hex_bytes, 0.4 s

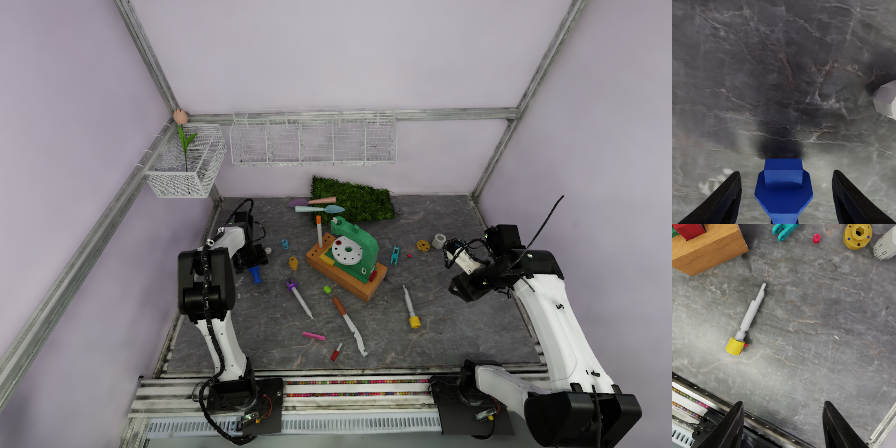R 336 688 342, -18 94 29, 86 1 52, 53. L -297 857 498, -6 99 13, 92 0 40, 62. Camera 888, 0 78 63, 100 0 0

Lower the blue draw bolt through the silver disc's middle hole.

8008008008008008006D97FA7FF8088008008004E1
